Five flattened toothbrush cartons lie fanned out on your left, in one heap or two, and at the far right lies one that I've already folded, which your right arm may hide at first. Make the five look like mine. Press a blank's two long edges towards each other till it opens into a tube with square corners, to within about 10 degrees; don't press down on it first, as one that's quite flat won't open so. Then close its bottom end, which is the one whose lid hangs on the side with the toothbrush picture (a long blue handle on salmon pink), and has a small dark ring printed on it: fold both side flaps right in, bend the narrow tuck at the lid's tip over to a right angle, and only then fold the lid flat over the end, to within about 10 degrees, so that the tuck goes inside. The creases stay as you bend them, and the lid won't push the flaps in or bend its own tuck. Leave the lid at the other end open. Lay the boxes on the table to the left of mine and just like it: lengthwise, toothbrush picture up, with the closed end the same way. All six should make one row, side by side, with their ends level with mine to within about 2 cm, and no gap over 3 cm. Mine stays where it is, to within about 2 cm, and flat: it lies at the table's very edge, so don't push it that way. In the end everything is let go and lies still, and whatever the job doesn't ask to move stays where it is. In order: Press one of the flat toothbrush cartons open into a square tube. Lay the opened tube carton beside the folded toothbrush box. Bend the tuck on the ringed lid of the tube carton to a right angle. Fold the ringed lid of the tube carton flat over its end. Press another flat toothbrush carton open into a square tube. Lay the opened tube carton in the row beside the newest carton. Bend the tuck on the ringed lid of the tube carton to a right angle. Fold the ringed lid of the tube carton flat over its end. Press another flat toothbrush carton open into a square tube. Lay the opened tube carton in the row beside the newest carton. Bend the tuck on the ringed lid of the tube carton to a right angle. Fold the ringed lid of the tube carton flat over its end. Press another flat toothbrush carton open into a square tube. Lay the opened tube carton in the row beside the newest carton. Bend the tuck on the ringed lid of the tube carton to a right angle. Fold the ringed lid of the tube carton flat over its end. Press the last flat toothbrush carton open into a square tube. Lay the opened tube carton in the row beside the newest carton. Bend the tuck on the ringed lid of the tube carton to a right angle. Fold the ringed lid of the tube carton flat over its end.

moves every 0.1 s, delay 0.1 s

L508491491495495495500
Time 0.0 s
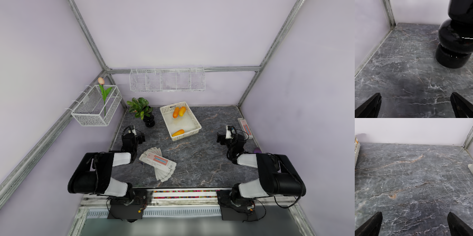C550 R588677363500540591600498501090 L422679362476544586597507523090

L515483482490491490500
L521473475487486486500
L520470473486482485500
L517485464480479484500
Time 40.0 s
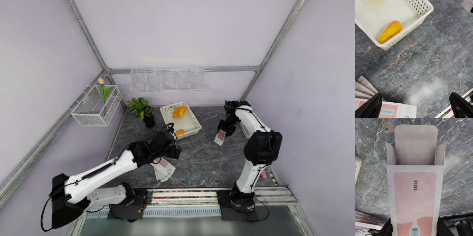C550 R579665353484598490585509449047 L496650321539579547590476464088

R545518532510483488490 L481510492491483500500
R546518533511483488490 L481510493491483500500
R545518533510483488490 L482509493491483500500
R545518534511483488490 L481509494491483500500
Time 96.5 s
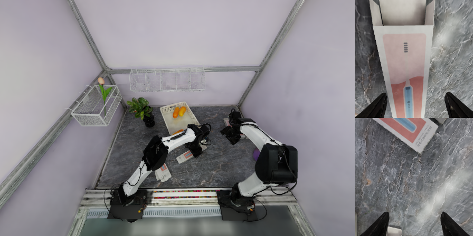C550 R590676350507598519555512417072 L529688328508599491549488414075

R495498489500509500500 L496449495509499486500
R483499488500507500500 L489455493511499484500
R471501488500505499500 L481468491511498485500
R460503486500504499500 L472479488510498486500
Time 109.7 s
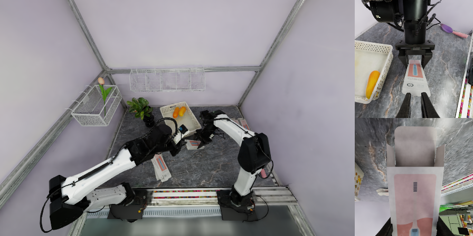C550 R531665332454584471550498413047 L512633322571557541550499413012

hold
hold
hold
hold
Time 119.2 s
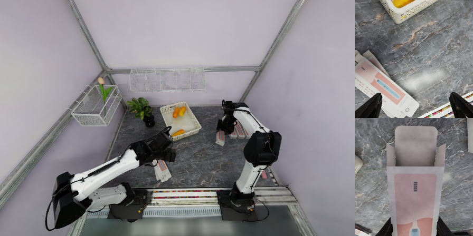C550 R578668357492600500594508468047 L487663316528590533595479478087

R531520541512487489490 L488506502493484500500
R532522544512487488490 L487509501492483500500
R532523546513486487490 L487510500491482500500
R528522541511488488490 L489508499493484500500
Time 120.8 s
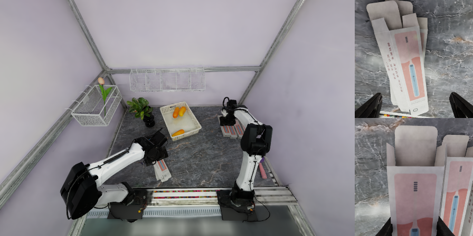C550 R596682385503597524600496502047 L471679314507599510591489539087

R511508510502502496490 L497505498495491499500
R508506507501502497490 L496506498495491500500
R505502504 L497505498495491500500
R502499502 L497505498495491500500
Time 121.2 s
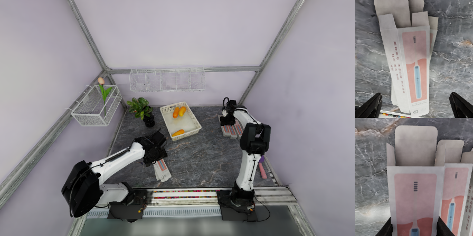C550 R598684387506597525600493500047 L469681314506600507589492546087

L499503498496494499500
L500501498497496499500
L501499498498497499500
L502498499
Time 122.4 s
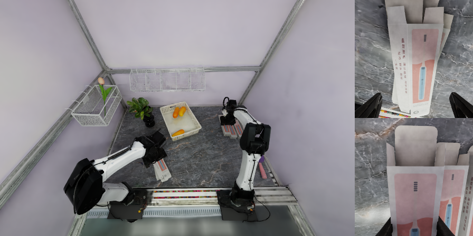C550 R598683388507596526600493500047 L469682313506600502586494551087

L501498502
L501499501
hold
hold
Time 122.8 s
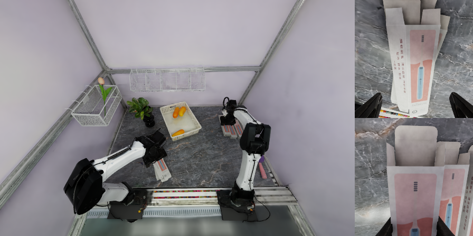C550 R598683388507597525600493500047 L469681314506600503586493551088

R500507500499499500490 L500510501
R500511500498499500490 L500519501
R500514500497499500490 L500525501500501499500
R500516500497499500490 L499526499
R500514500497499500490 L500522501
R500512500 L502518502
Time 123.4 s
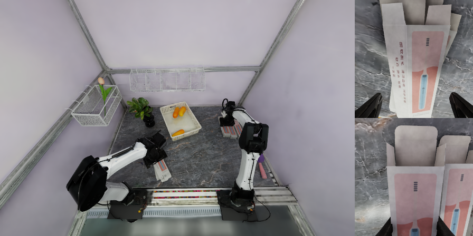C550 R598689387506598521600493500047 L469688314507600502585493552088

R500509501498499500490 L501515501
R500507501 L500514499
R500507501 L499514498
R500508500499499500490 L499514497
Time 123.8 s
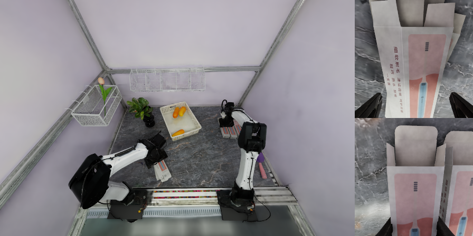C550 R598691387506598519600494500047 L469691314507600503585492552088

R500509500498499500490 L499515496
R500509500 L499512497
R500506500 L499509497
L499507497
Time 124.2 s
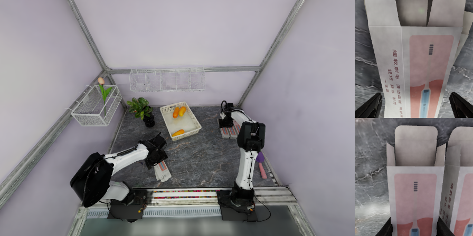C550 R598693387506598518600494500047 L469693314508600504585492552088

L498506496
L498506496
L498505496
L500503498
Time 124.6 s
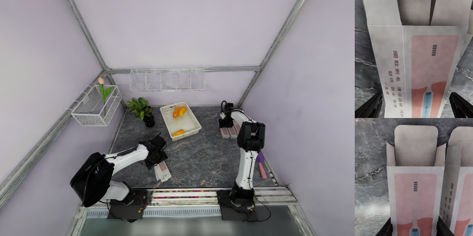C550 R598693387506598518600494500047 L469694313507600503585492552088

L500502499
hold
hold
hold
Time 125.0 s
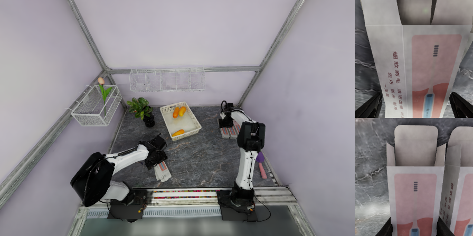C550 R598693387506598518600494501047 L469694314507600503586492551088

hold
R500501499500499500514 L500499499500500501481
R500501499500499500509 L500497499500500501481
R500501499499500500505 L499495500500500501489
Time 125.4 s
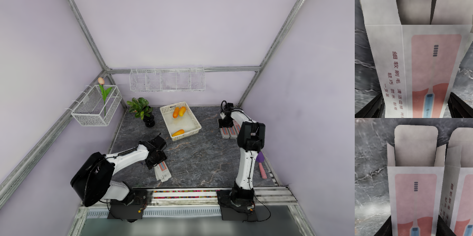C550 R598693388506598518600493501058 L469694313507600503586492551073

R500501498 L499493500
R500495498500500500500 L499489500
R500488499502500499500 L499485500
R500477500505500499500 L500476502500500500506
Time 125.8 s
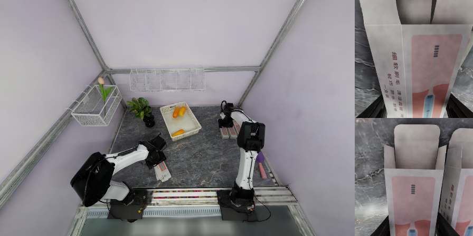C550 R598694388506598518600493502056 L468694313506600502586494551072

R500466500507500499500 L501469503
R500454501510500499500 L502465504502500499490
R500445504512500498500 L501465501
R501454504510500498500 L500475499501500499485
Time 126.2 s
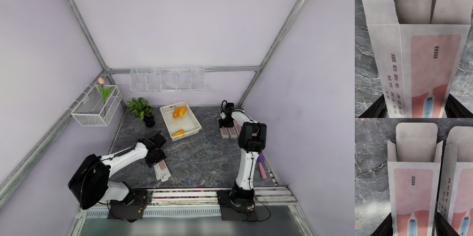C550 R598688387507597522600493501056 L469687314507600502586493551065

R500469503507500499500 L498483499500500500489
R500481501504500499500 L499489499500499500493
R500485500503500499500 L501490501
R500485500503500499500 L502490502
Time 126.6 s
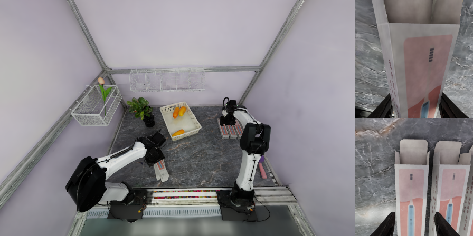C550 R598684387507597525600493501056 L468685313505600501586495551055

R500485500503500499500 L502490503
R500485500503500499500 L502491503
R501487500 L502494502
R501492500 L501497501
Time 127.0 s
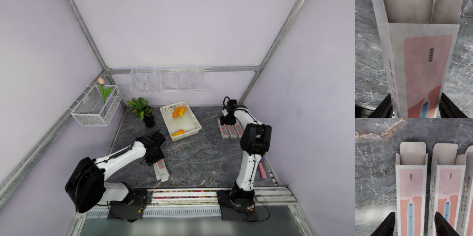C550 R598680388507596528600492501056 L469683313507600502586493551055

hold
R500503499
R500503499
R500503500
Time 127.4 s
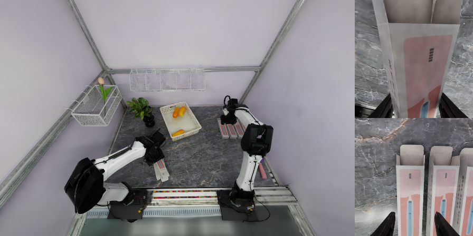C550 R598679388508596528600492501056 L469683313506600502586493551055

R500503500
R500503500
R500503500
R500503500
R500503500
R500503500
R500503500
R500503500
R500503500
R500503500
R500503500
R500502500
R498502496500504501517 L511499497501509499500
R497501491500507502517 L522498493501517499500
R496499487500511503509 L532497491501524499500
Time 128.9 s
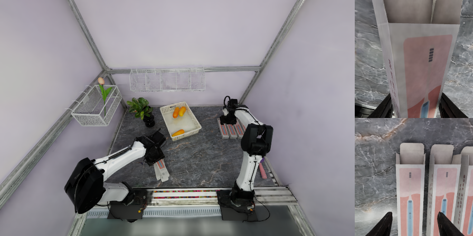C550 R598682386507596526600492500072 L471682313507600503588493547055

R497491488503513503500 L535499490500527499500
R496482491505514503500 L534502489499528500500
R496476493507515502500 L532504488498529501500
R495476494507515502500 L533504491499529500500
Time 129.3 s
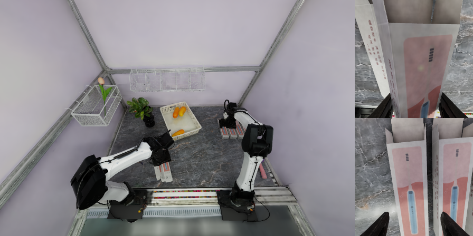C550 R598684380507597522599495488072 L483680310510599502597490522055

R494480492506515502500 L534504493499530500500
R494482490505514503500 L534505495499530501500
R494483490505515503500 L534506497499530501500
R494482490505515503500 L533507500499530501500
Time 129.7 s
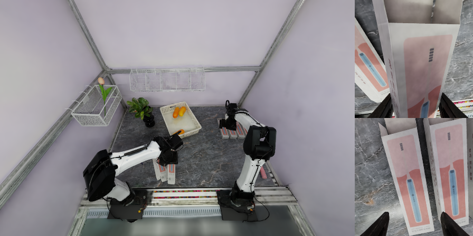C550 R596683375508598521597497475072 L496680310512599500599488491055

R494482491506515502500 L531508502498531501500
R494482491506515502500 L530509505498531502500
R495483491505515502500 L530510506498532502500
R495483491505515502500 L529511507498532502500
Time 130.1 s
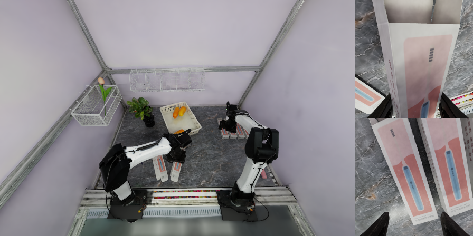C550 R595682371508598520593499464072 L506680314512599498594488467055

R495484490505515502500 L528512508498533502500
R495485488505515502500 L526513509498533502500
R495484489505515502500 L526514509498533502500
R495484490505515502500 L525515509498533502500
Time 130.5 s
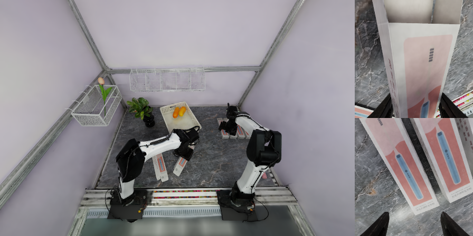C550 R594681366509598519587502451072 L517681321512599496579488440055

R495484490505514502500 L525515509498533503500
R495485489504514502500 L524517508497533503500
R495486489504515502500 L523519507497533503500
R495486488504515502500 L519526505496526504500
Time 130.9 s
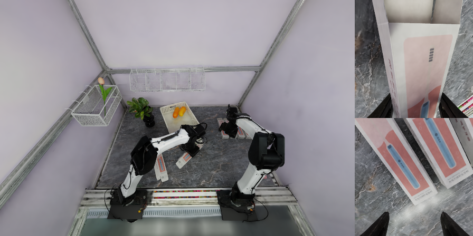C550 R593680363509598519582504442072 L526682327512599495561488422055

R495487487504515502500 L516532503496518504500
R495486487504515502500 L507534497495511505500
R496486487504515502500 L501533493494507506500
R496487487503515502500 L498525492495505505500
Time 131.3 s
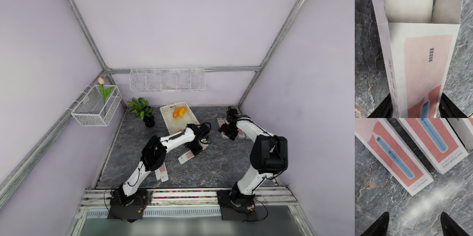C550 R591679358508598518574506433072 L530689329509599492552489415055

R496488487503515502500 L500518493496504503500
R495488486503515502500 L500513493496504502521
R495488485503515502500 L500513493496504502521
R495488485502515502500 L499498495498503500512
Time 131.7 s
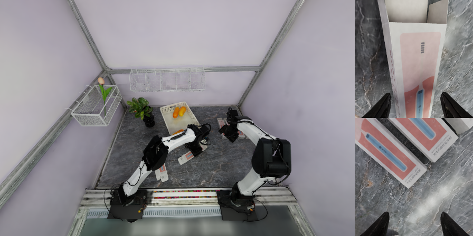C550 R590678354508598518563509423072 L530690329508599491551488415075

R496489485502514502500 L498484496500502497500
R497490488502511501500 L498482497501502497500
R497491488502510501500 L496469495504501493500
R497490489502510501500 L493457493506501489500
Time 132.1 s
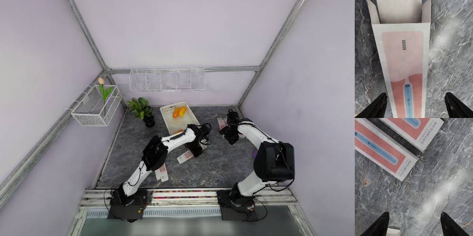C550 R589678350508598518555510417072 L529686328509599492550488414075

R497490489502510501500 L493452492508500487500
R483492488502508501500 L488457492510500485500
R469494487501506500500 L481469490511500485500
R459496487501504500500 L472480487510500486500
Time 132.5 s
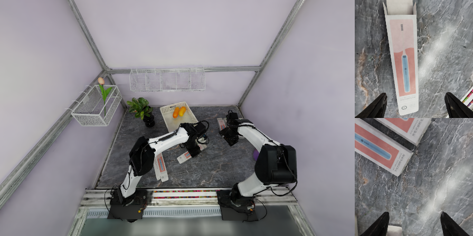C550 R584678347507598517551511415072 L523675323519598499549489413075

R471495490502504500500 L483486495509499489500
R474495490502506499500 L486486499510499487491
R472495490502506499500 L483487499511499486491
R464496489502505498500 L471489494512499486494
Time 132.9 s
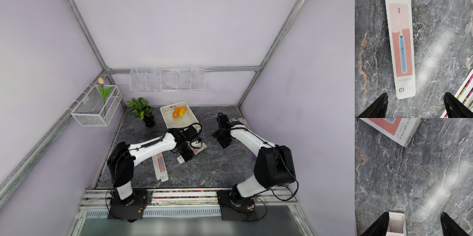C550 R573679344507598517552511415072 L515672317528596505548490413067

R473495490502505499500 L480486499511499488500
R474496490502506499500 L483482501512500486500
R472497489502506499500 L481485500512500486500
R465499488502505498500 L469489494512499487500
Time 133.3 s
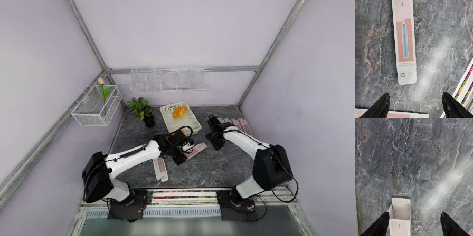C550 R561679341507598518552512415072 L505668314538592513548493413067

R474499490501505498500 L479489497510500489500
R476501491500506498500 L481486498510500488500
R473502491500506498500 L479488497510500488500
R467501491501505498500 L472491492510500488500
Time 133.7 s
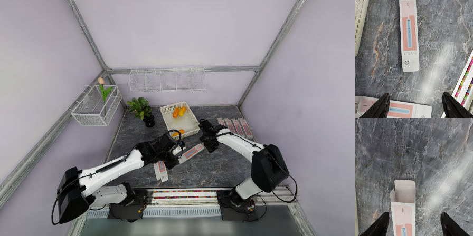C550 R549681336507598517552511415072 L494665309546586523550496413067

R471497494502504499500 L479489493509501489500
R477495498502506499500 L485489495508501490500
R482494499502506499500 L488494497507501491500
R483495499502505498500 L487497496506501492500
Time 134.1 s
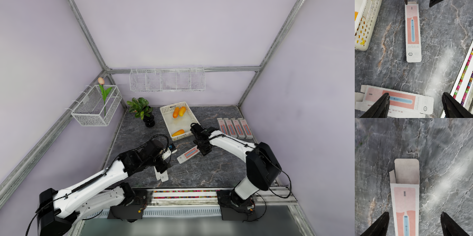C550 R541682334507598517551511415072 L488662307553580529550498413067

R484496497501504498500 L489496496505501493500
R488495498501504498500 L493495498505502494500
R491495500501504498500 L494498498504502495500
R493495499501503498500 L494501497503502496500
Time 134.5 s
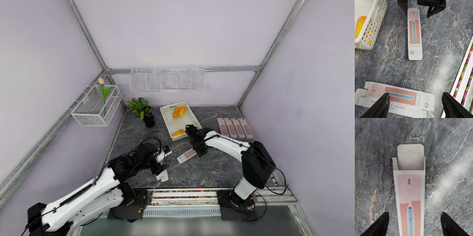C550 R536683333507598517550511414072 L484659305558575533550499414067

R493495499501503498500 L494501497502502497500
R493495499501503498500 L494500497502502497500
R493495500502503498500 L494501497502501497500
R495494500502502498500 L496502497502501498500
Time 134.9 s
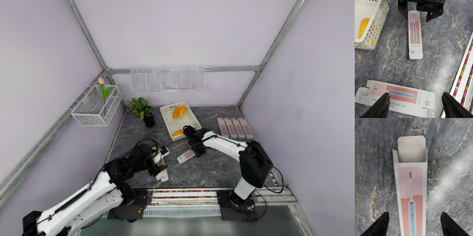C550 R533683332507598517550511414072 L482658305559573534550499414067

R498494501501502498500 L498503498
R500494502501502498500 L500504500
R501494502501502498500 L501504501
R501494501501502498500 L501504501
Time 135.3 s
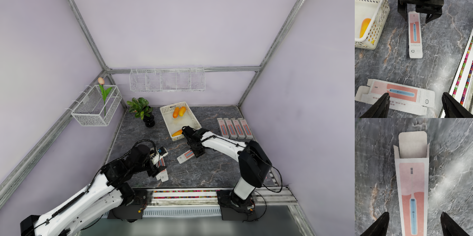C550 R532683332507598517550511414072 L481659304560573534550500413067

R501494502501502498500 L501503501
R501495501 L501502501
R501498500 L502499502
L503497502
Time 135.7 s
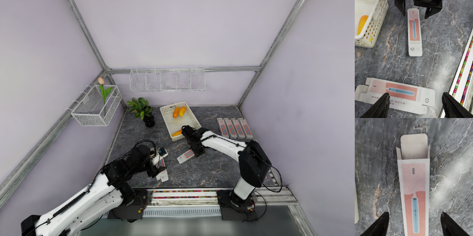C550 R532681332509598518548512413072 L480660303559573533550500413067

L503497502
L502498502
hold
hold
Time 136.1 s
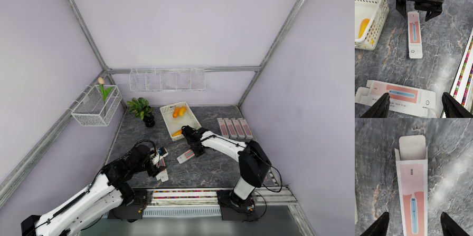C550 R533681332510598518548511413072 L481659304561572534549500413067

hold
hold
R500515503497498497500
R500529506493496493500
R500532507492495493500
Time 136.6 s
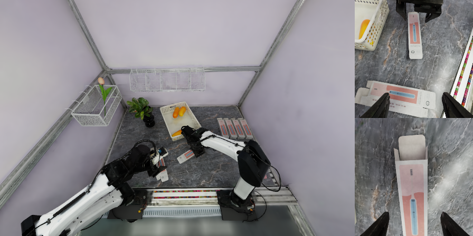C550 R533685332513598515549507413072 L481659304561572535549500413067

R501527506494496494500
R501519504496497496500
R499510505498498499500
R500506505
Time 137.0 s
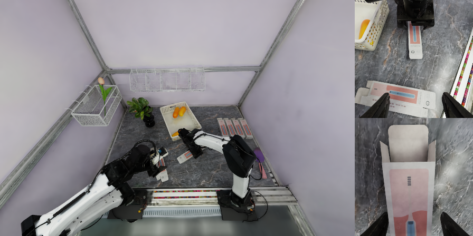C550 R533694332519598508551497414072 L481659304561572535549500413067

R500501504
R500499504
R500499504
R500500503
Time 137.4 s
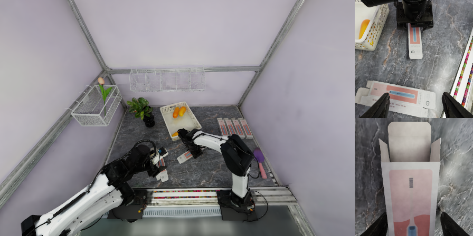C550 R533694333519598508552497415072 L481659304561572535549500413067

R500500503500499501467
R500500502500499501467
R500500501500500500483
R499500500500500500492
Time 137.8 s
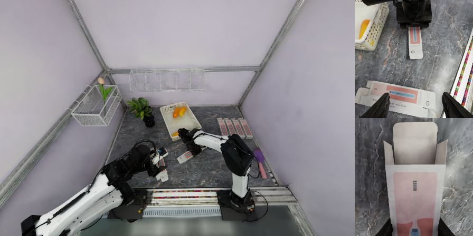C550 R533694333519598508553497415048 L481659304561572535549500413067

R499500500500500500492
R500500499500500500492
R500489499502500502490
R500478499505500505490
R499471499501500511490 L509493505502500496500
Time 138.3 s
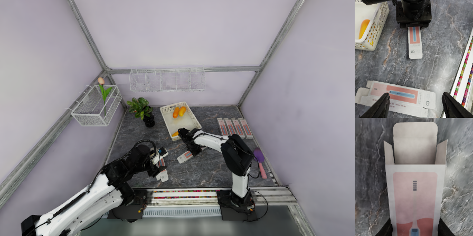C550 R532693334518598509553498415048 L481659304561572535549500413067

R499466497496501516490 L519485510504500493500
R500469495490501519490 L527477514506500489500
R498472491487500520490 L533471517508500487500
R494470489486498522490 L536465519509499485500
